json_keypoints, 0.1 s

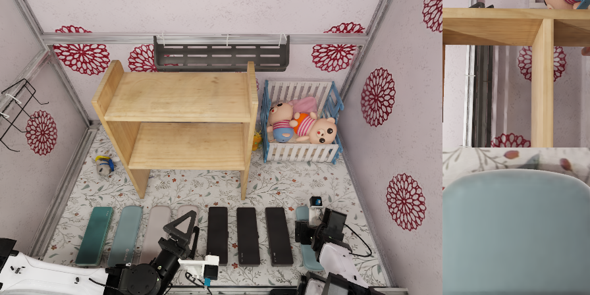R 226 -363 20, 59 -4 -81, -4 -100 2, 75. L 140 10 251, 87 -49 0, 0 0 -100, 91. Camera -127 -64 883, 64 0 -77, 0 -100 0
{"right": {"points": [155.4, -358.9, 116.4, 228.0, -316.1, 18.8, 224.3, -410.5, 20.4]}, "left": {"points": [35.2, 69.4, 250.2, 139.7, 10.1, 195.1, 139.5, 10.6, 306.0]}}

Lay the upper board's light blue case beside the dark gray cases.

{"right": {"points": [157.2, -358.4, 117.1, 230.5, -331.9, 22.0, 230.2, -385.4, 21.9]}, "left": {"points": [35.0, 70.2, 250.2, 139.4, 10.9, 194.6, 138.4, 9.4, 306.0]}}
